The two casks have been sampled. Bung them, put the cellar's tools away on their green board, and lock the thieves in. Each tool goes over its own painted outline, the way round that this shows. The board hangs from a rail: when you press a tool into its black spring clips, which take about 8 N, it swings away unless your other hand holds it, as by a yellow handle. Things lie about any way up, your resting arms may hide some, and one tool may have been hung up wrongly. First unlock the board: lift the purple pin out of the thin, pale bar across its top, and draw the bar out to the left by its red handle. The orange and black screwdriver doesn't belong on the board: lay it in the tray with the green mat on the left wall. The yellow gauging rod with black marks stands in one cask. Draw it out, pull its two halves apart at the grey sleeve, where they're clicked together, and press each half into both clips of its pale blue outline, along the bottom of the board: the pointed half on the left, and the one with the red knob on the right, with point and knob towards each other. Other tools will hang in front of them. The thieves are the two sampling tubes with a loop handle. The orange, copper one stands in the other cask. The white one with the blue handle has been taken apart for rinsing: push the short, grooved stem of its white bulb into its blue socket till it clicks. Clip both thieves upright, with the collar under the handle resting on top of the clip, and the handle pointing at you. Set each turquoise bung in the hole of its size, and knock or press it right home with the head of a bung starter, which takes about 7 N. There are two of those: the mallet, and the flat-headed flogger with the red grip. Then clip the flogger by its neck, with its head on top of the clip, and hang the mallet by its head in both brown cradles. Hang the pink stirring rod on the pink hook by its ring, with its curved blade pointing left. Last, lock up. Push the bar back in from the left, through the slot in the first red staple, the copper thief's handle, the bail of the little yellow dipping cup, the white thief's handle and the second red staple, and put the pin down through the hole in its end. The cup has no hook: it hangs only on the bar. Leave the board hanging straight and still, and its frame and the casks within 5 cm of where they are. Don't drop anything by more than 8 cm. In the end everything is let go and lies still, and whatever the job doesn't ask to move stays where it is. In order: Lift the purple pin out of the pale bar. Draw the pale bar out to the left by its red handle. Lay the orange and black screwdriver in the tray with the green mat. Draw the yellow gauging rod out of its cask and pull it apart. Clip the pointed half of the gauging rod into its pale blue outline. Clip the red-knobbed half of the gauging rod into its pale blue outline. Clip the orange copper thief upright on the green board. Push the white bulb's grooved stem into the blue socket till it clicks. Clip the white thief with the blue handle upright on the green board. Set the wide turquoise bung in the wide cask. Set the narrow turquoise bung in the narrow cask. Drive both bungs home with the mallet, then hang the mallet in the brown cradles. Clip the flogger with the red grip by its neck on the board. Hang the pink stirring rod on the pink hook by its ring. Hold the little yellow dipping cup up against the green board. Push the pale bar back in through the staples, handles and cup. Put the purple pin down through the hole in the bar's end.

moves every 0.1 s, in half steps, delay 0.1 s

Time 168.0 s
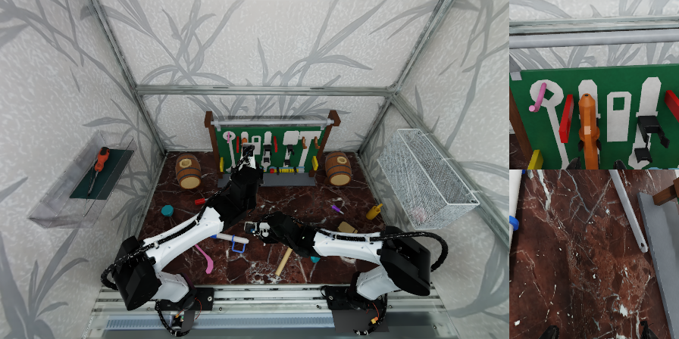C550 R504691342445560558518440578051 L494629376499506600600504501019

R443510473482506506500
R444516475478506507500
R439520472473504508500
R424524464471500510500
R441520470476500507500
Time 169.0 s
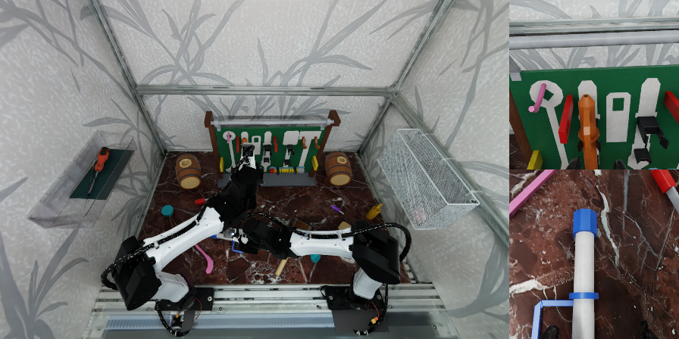C550 R483697330438569537520469593051 L494629376499506600600503501019

R465518502488500506500
R467518509493500505500
R468516513
R468514515
R469512518
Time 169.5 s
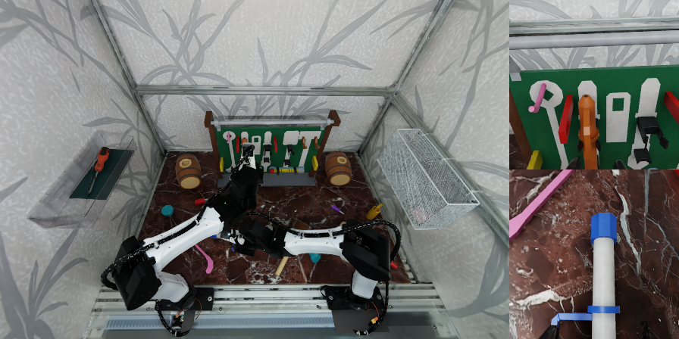C550 R481700329437571532519474595051 L494629376499506600600503501019

R469508520499504506500
R473504519501504506500
R476500517501504506500
R480500516501502506500
R480500516
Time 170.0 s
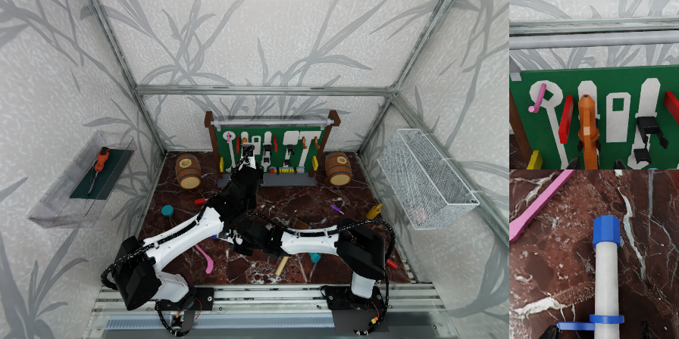C550 R479701329437571532519475595051 L494629376499506600600503501019

R480500516
R482502516
R484502515
R492500508
R495496505
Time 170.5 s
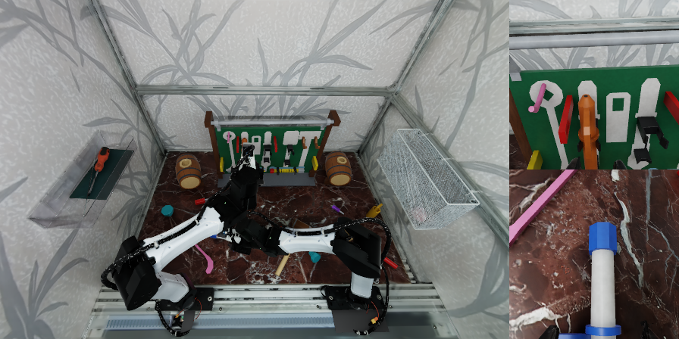C550 R477702331436570532520475595051 L494629376499506600600503501019

R498496502
hold
hold
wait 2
R488516508501500496500
R476530515
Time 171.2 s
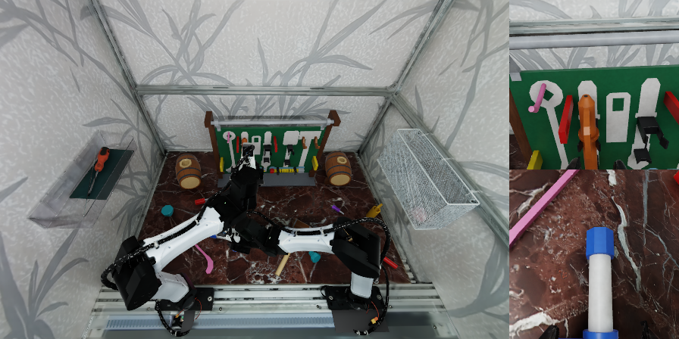C550 R476701332435569532521475595051 L494629376499506600600503501019

R468542522501500494500
R473546520502500492500
R480532516503500495500
R483522512505500497493
R485516511504500499493
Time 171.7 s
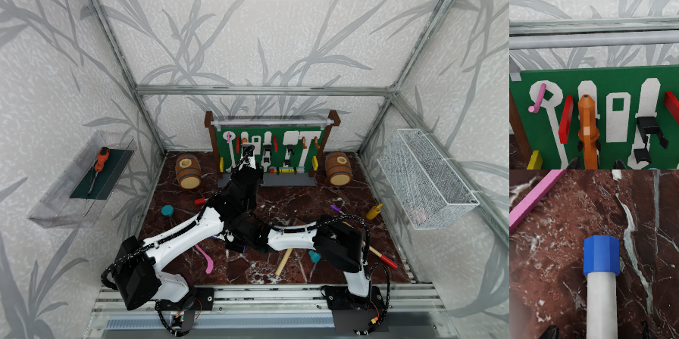C550 R470709335437571532520475595048 L494629376499506600600503501019

R485516511
R488516509
R492512508
R492510508
R492512508
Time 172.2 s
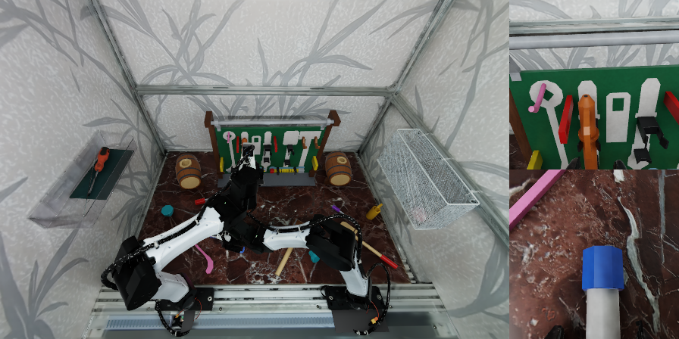C550 R468711336437571532520475595045 L494629376499506600600503501019

R491514510
R494516509
R498512508503500497493
R501506504505500497493
R501502504
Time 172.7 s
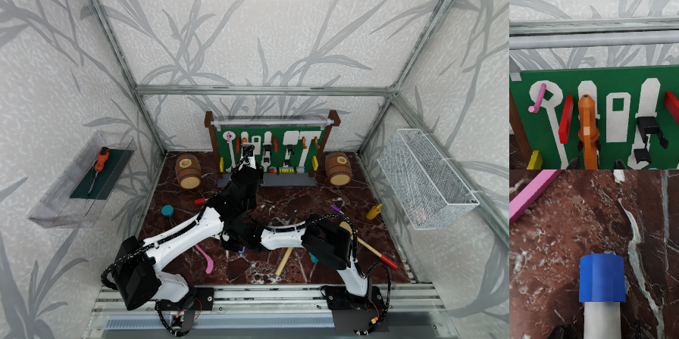C550 R466713337437571532521475595041 L494629376499506600600503501019

R502502502
R502502502
R502502502
R502502502502500498461
R502502500502500498461
R500504500500500498480
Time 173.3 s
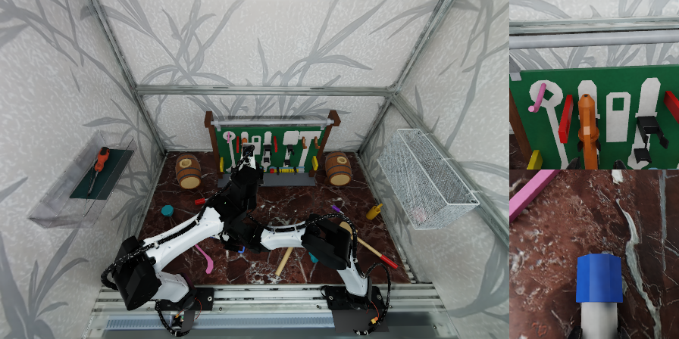C550 R466713337437571533520474594021 L494629376499506600600504501019

R500502500500500500480
R500502498500500500480
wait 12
R502504500
R502504500
hold
R502504498
R502504498
R502502498
R502504498
R502504498
R502504498
R502504498
R502504498
R502502498
R502504498
R500474500500500500490
R498442500502500502490
R498444500
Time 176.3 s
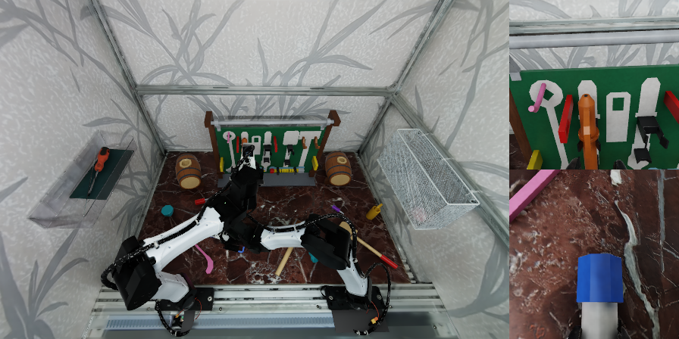C550 R466713337437570533520473594021 L494629376499506600600504500019

R498428502
R494410507503502507490
R508418520503504507490
R516428537503506507490
R530428558504510509490
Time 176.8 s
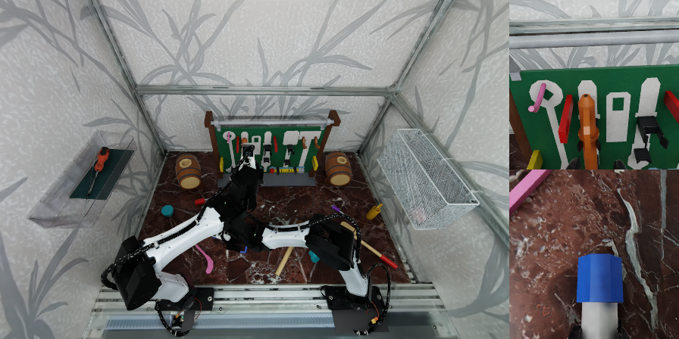C550 R469711337441574533520474595021 L494629376499506600600504500019

R542432575504512509490
R545432572504510511490
R547432564502508511490
R548434558502506511490
R549434556504506511490
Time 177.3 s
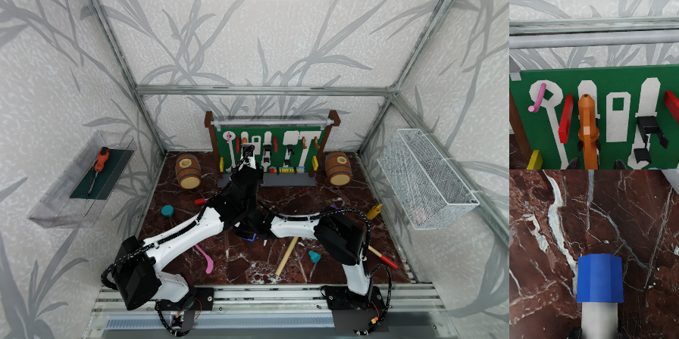C550 R479708351444573538529474592021 L494629376499506600600504500019

R555436556503506513490
R557438556503508513490
R557438556505508513490
R554438559507508516490
R553438557506508518490
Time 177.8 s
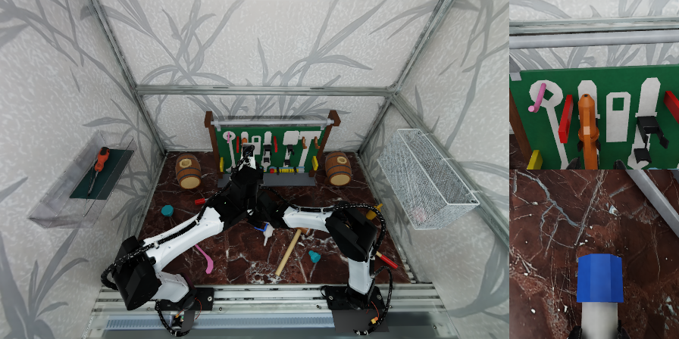C550 R494706363447574543538476589021 L494629376499506600600504500019

R554440559508508518490
R554442561508510518490
R554444561508510518490
R551440563510510519490
R552440561512512521490 L504514493496504501540
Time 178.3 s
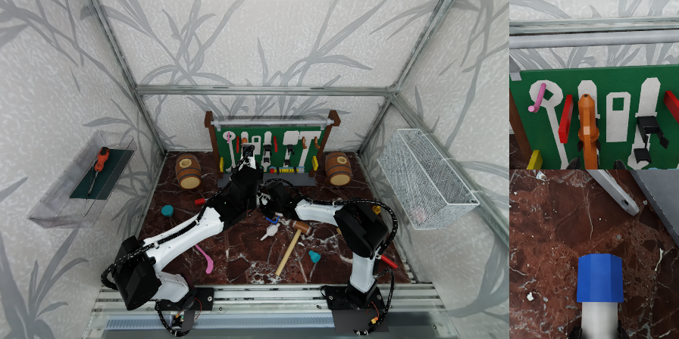C550 R509706374450573547548478585021 L494629376499506600600504500019

R552440559514514522490 L508528483490508500540
R543442553514512522490 L509534477488510499527
R532440550514510520490 L510546463482514498507
R520440550514508520490 L511552453480516498500
R512442546514508520490 L510552449480516496500
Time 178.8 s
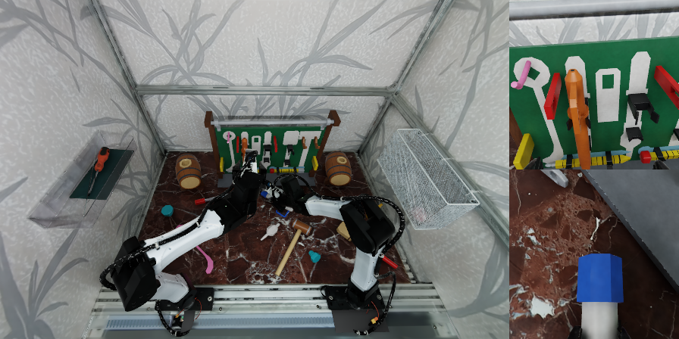C550 R521706383453570553557479579021 L497637373505513599600504495065

R501446533512504517490 L512558447478516497500
R493450523509502516490 L512564447478514497500
R489454514507498514490 L512568445476512497500
R489456512508498512490 L511568443478510499500
R489456514508500512490 L511568443478510499500
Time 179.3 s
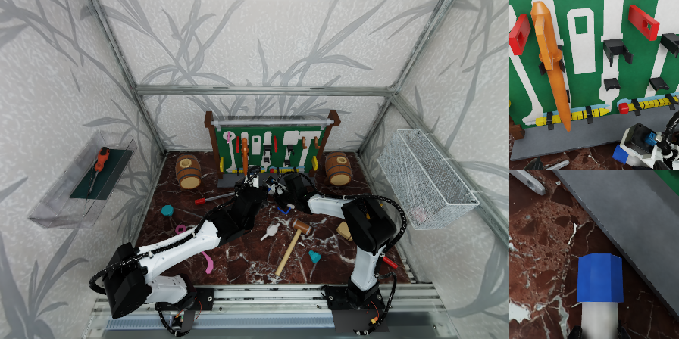C550 R523704386452568556560479577021 L501650363515527595599502484065

R491456514508500512490 L509566443480508499500
R491458514508500510490 L507564442480506499500
R493460513508500510490 L507564442480506499500
R491464510508500508490 L507562442480504499500
R492470508507500506490 L505564442480504499500
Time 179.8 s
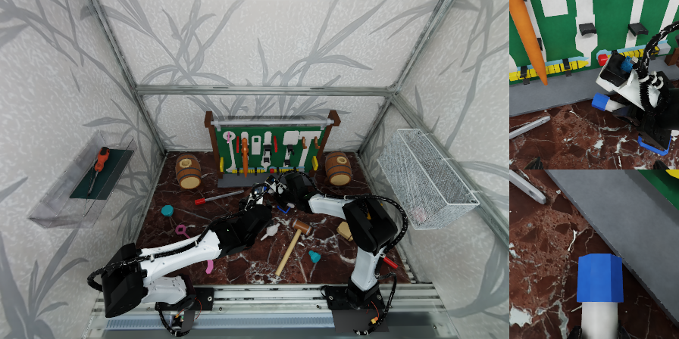C550 R522701387449565557561480577021 L506666350522541588597500475065

R494482507 L505564442479502501500
R497494505 L503566443479502501500
L503568443479500503500
L503576443478500507500
R500504498 L504580446477498509500
